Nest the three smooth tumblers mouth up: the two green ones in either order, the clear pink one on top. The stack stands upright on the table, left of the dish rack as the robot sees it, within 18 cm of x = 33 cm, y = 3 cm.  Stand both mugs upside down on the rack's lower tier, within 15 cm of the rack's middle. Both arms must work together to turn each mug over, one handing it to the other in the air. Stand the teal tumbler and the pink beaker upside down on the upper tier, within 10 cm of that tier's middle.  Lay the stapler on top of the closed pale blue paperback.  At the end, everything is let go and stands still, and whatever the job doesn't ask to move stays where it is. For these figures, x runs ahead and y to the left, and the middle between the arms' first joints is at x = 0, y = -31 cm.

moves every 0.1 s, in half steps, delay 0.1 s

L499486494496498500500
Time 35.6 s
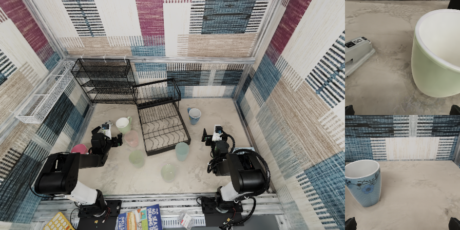C550 R555689372504512599600501496093 L402706375500546589600498501093

L497470488490496501500
L502436482482494500500
L506404483480490500500
L529406489472488501500
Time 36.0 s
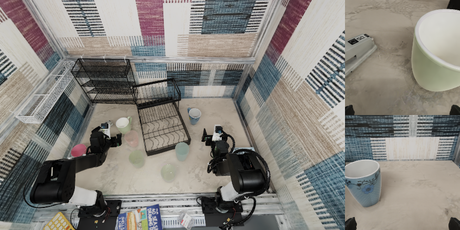C550 R555689372504512599600501496093 L402701373499551586600498502093

L545434487462486500500
L555482488454484499500
L551506488454482501500
L535524490460482502500
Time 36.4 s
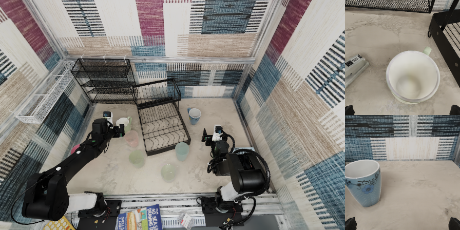C550 R555689372504512599600501496093 L412685376499558581600498504093

L521524492468482504500
L503516492480486504500
L493504495490488503500
L492496497496492502500
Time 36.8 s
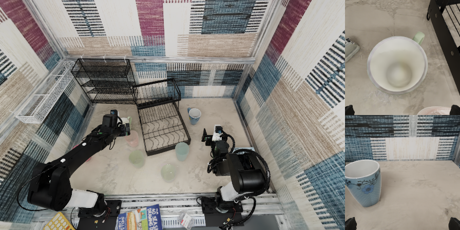C550 R555689372504512599600501496093 L418688375494570571600500508093

L494492501500494502500
L496488504
L497488506
L499488506
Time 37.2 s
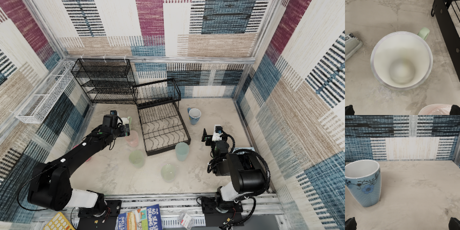C550 R555689372504512599600501496093 L417689374492571570599501510093

L500492504
hold
hold
hold
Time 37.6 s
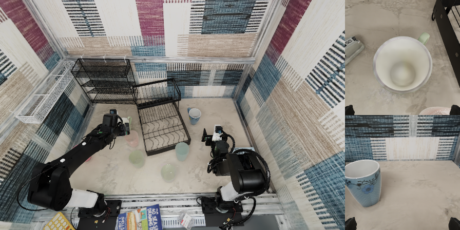C550 R555689372504512599600501496093 L417687375491570571599501512093

hold
L498514518
L496526537
L495542559
L494548573
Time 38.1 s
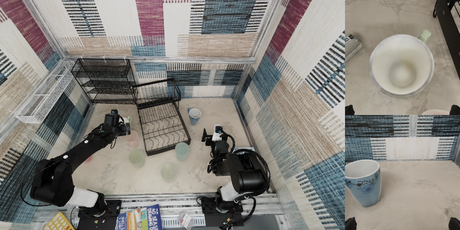C550 R555689372504512599600501496093 L417691377491572569599502512093

L492542575508502497500
L494536573510504497500
L497520563512504497500
L500512552512504497500
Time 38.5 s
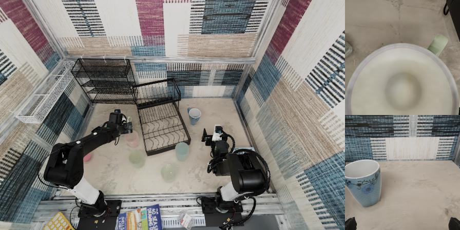C550 R555689372504512599600501496093 L416701386489573567599502513093

L500504532508504497500
L500498520506506499500
L497494512504506500500
L497494510504504500500
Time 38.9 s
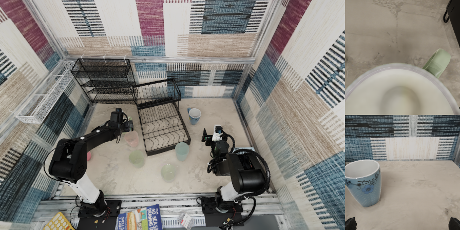C550 R555689372504512599600501496093 L416703390490572569599501513093

L497494510504504500500
L497496508
L499496508
L501498506
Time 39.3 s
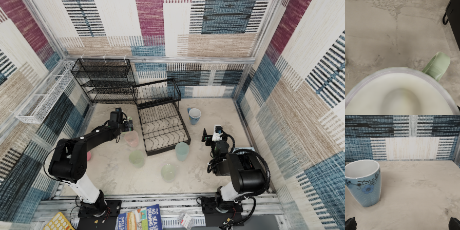C550 R555689372504512599600501496093 L415702391491571570599501512093

hold
hold
hold
hold
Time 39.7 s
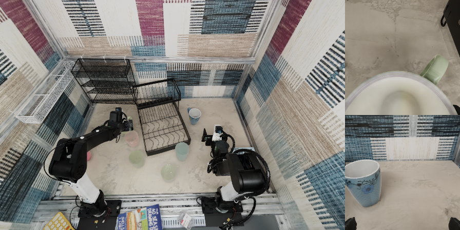C550 R555689372504512599600501496093 L416702391492571570599501511093

hold
R483488496495494513500 L498500498500500500460
R465478492491488525500 L498500498500500500460
R430452486483478550500 L500500498500500500460
R399434483476470569500 L500500498500500500460
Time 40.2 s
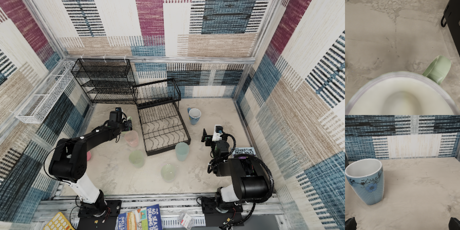C550 R553687371501514599600507498093 L415702391492571570599501511082

R377432480465462584500 L500476498500500500460
R368448471452460592500 L500450498
R361464463442456595500 L492404487
R359462459440456595500 L485356477
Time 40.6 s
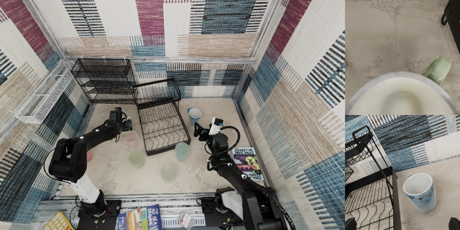C550 R535671369475516596588544516093 L415702391491573568599502511082

R358446457442456597500 L478310462514498480490
R358426457449458598500 L472280451522496465490
R361414459453458598500 L486286429524494443490
R365408463456460595500 L504306413520494427490
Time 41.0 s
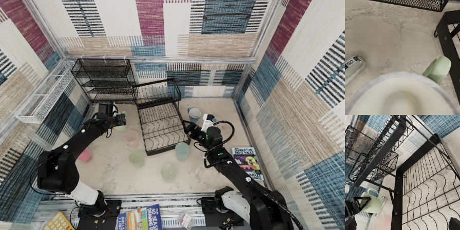C550 R512663363446520582555582516093 L411679386496571570599493513082

R382414469461466585500 L546340406518496411490
R398408473470472578500 L578362407519500401490
R425412480483480562500 L618386420522500393490
R446416488492486551500 L639404430524498387490
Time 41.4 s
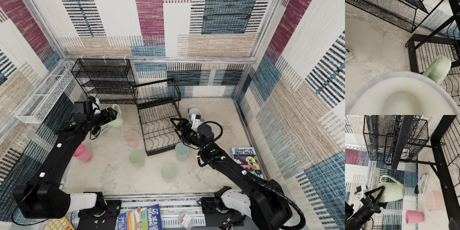C550 R494656358427513567519598501093 L413656373517562577588456516082

R469430493498492534500 L667428449526498386490
R483442496505494524500 L682432468529496384490
R492450497508496515500 L674430491532490390490
R492458497507498511500 L656422507536482391490
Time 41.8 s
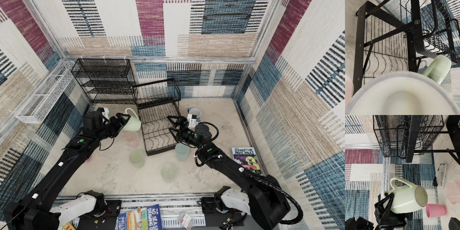C550 R490652358424506564504600496093 L440656363544547577558420515082

R494462499507498509500 L621410521539476401490
R494462499509498507500 L596408528538474407490
R494466499509498507500 L553404524535476420490
R496478498506498503500 L524398519534478430490
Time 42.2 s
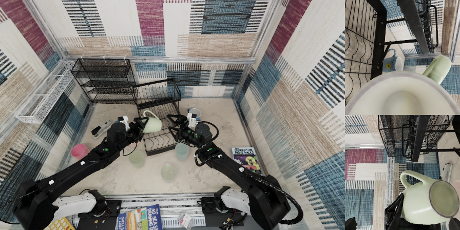C550 R489648358423502564501600498093 L464659362552527581528405514082

R498490498 L501396512532484446490
L494402505530488458490
L496418498525494469490
L497432494519496476490
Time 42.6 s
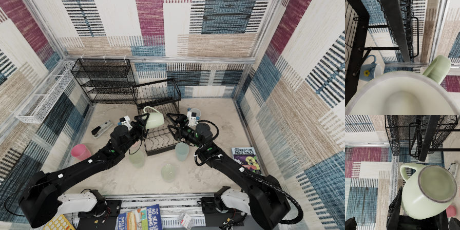C550 R489646357423500563500600500093 L465654366549513586511401509082

L499442492518498478490
L499446492516498480490
L499448492516500482490
R500504500 L497452494515500486490
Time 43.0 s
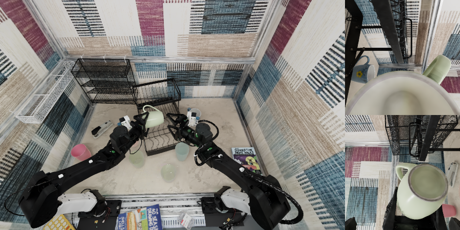C550 R489646357423500563500600500093 L465651365548509587506400507082

R500504500 L495460494511500489490
R500504500 L495470494509500493490
R500504500 L498480496506500495490
R500504500 L500492498
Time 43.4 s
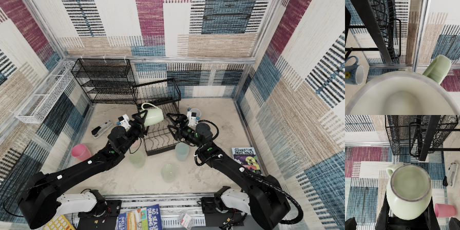C550 R489646357423500563500600500093 L465646365548502588501400501082

hold
L502506500
L502508500
L502506500
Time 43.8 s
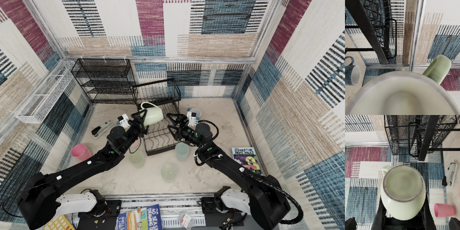C550 R489646357423500563500600500093 L465645365548500588500400500082

L500506500
L500506502
L500506502
L500506502
L500506502
L500506502
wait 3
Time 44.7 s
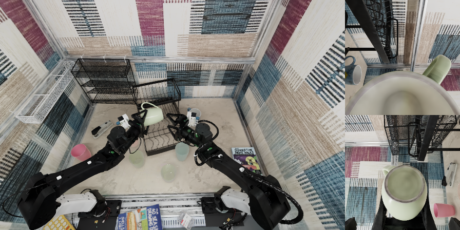C550 R489646357423500563500600500093 L465646365548501588500400501082

hold
R480502516
R458504535
R436502553
R431492564
R446482556507506505500
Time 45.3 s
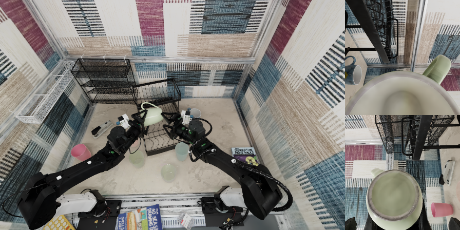C550 R479650363421505561503600496093 L465646365548501588500400501082

R459476549509506505500
R481478530509506505500
R496480519507506505500
R503484510507506505500
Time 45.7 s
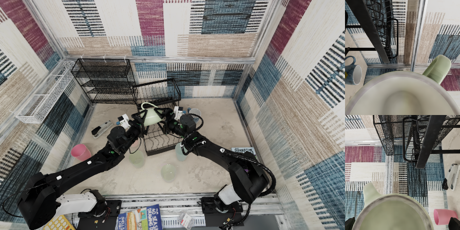C550 R473649368421503561502600497093 L465646365548501588500400501082

R503486508504504504500
R503488508504504504460
R503490506504504504460
R503494506502504502460
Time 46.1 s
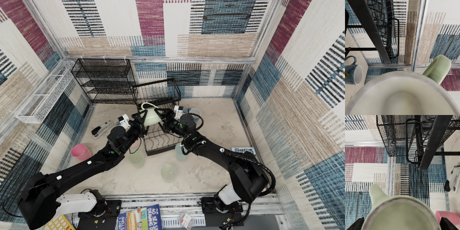C550 R473648369421502562501600498075 L465646365548502587501400501082

R503494506502504502460
R503496506502502502460
R503496506502502502460
R502496504
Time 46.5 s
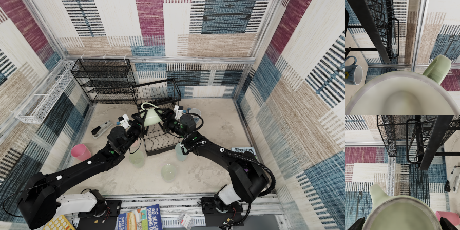C550 R473648369422502562501600499074 L465646365548502588501400501082

R502496504
R502496504
R502496504
R502496504
R502496502
R502496502
R502496502
R502496502
R502496502
R502496502
R502496502
R502496502
R502496502 L500498498500500500514
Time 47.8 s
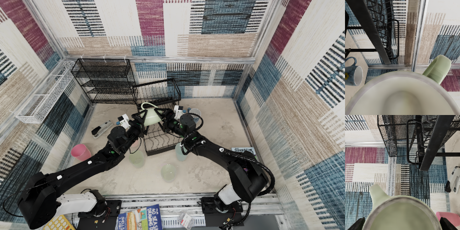C550 R473648369422501562501600499074 L465646365548501588501400501082

R502496502 L500498498500500500512
R502496502 L500498498500500500511
R500496496 L500508500
R498496496 L500508500
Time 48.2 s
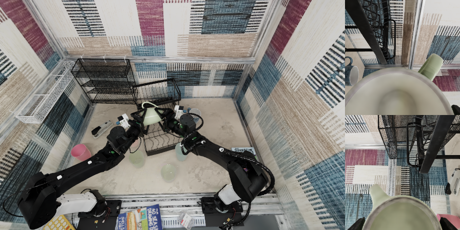C550 R474648370423501564501600499074 L465645365548499588499400500093

R497496494 L500508500
R498496496 L487510477
R497496494 L475510455
R504508500507496487490 L455512423497500506500
R513524507511496473490 L443514402495498511500
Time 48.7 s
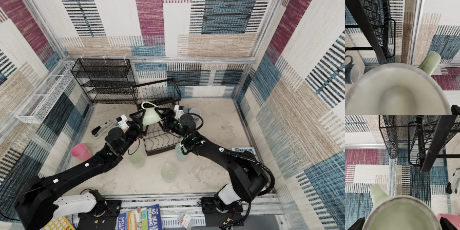C550 R473647369422500563500600500074 L463644361548499587499400500093

R526548515520494445490 L417532403485494532500
R543572525526494425490 L395552411476488553500
R547578527534488410490 L372610434459484581500
R543574523539482403490 L358658454443482603500
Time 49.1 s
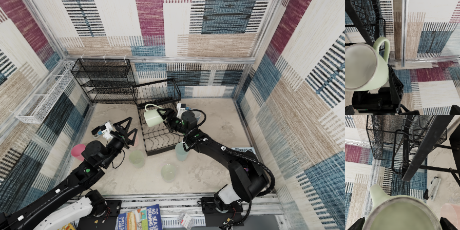C550 R479654374425514565525596508074 L450636344548498588503400496093

R539574522541478399490 L345676465436484612500
R537582524539478395490 L346680459432490610500
R539588526536478393490 L348678453429498607500
R544588529536480393490 L355666446431504600500
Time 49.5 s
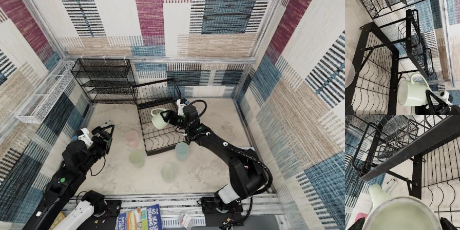C550 R486663379433536565565570529074 L422650342522531592544412519093

R544586531537482395490 L359652447432508594500
R542582534537484399490 L364640451433510588500
R533580524531488416490 L369626458439512583500
R524576517527490433490 L371614462443512581500
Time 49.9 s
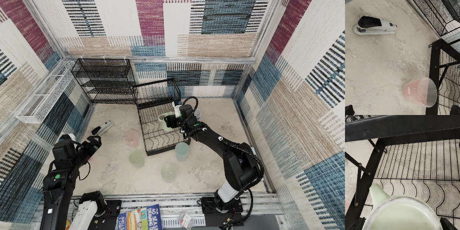C550 R492677385451554568587525543074 L395667337492559581572448546093

R509576507517492458490 L390604466449512570500
R498582498509492477490 L400592469455508561500
R495580494505494491490 L421570477465506548500
R493566493 L437554479472504539500
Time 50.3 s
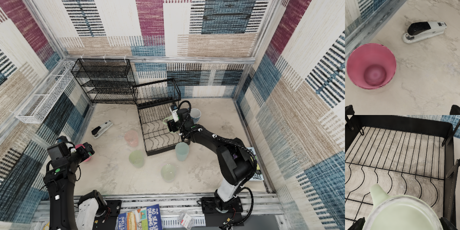C550 R496690387462559571588500547074 L376681333470568567584486552093

R489534495 L464542484479504525500
R488508497505498506490 L480534486483502514500
R488500497505498506490 L492532487485500506500
R491506493 L496536484486500502500
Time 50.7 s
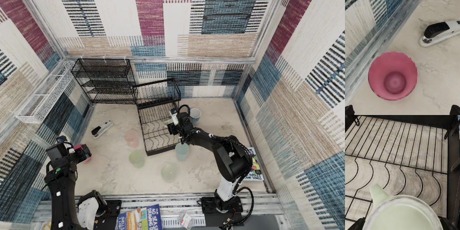C550 R496694388462558572588499547074 L371681333464566566586497551093

R491508491 L498538482486498500500
R491510489 L500540484486498498500
R493512489 L500534484488498497500
R493510491 L501522488490498497500
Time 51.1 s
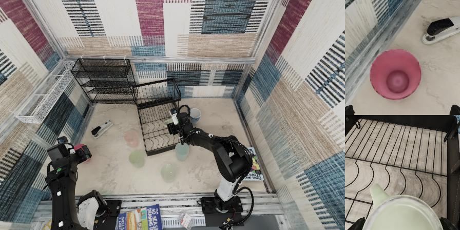C550 R495694387462557573588498548074 L371684333463568564586499551093

R495506494 L501514492494500497500
L501510494
L502506496
L504504498
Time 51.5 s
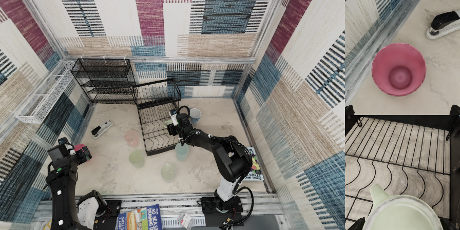C550 R495694387461557573588499548074 L370686331463570561586501552093

L504502500
hold
hold
hold
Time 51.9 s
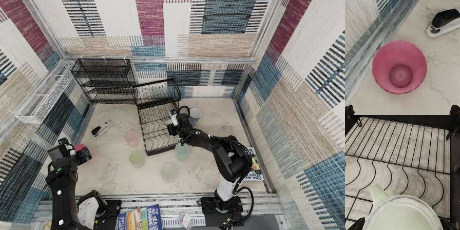C550 R495694387461557572588499548074 L371686331463570561586501552093

hold
R500500500500498498518 L490516515
R500500500500500498518 L479532527500498500500
R500500500500500498517 L467550546
R504508496 L457554561504498504500
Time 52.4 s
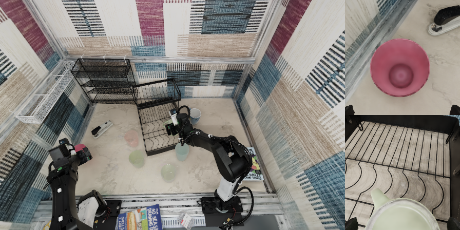C550 R494693387460555574588499548090 L370690332464572559586500552093

R514496480493500495500 L453544568511498507500
R521478470493500495500 L452528572515498510500
R527454455494500497500 L457508565517498512500
R534434444 L462500557517498512500
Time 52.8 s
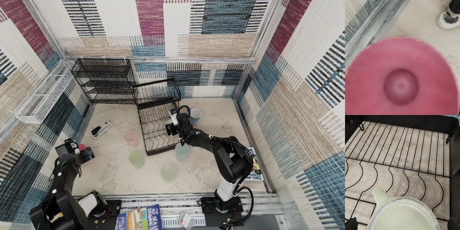C550 R494691386460555573588499548091 L365703339466576555585500552093

R540428427490504517500 L474488539515498510500
R543436415480508534500 L483484526513498509500
R540454405468514558500 L490484517511498507460
R534462406464518574500 L493488513507498505460
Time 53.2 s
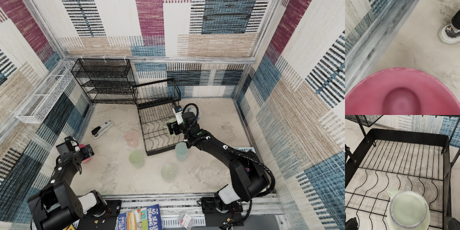C550 R498675377454548575588509547091 L362704344464573559586500552085

R524476411459522587500 L495492509504498504460
R511478414460522593500 L495492509504498504460
R495474422463524599500 L495466507506498501460
R486468429467526602500 L497442506506498499490
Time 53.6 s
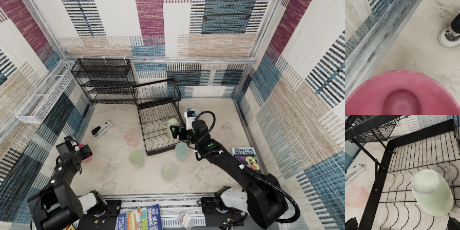C550 R501669363444539573579550534091 L362704344463572559585500552077

R472464431469526604500 L525412505512502481490
R469464435469528604500 L553386510522506463490
R470466445471532602500 L608388508528510443490
R473468455473536598500 L651408503528512424490
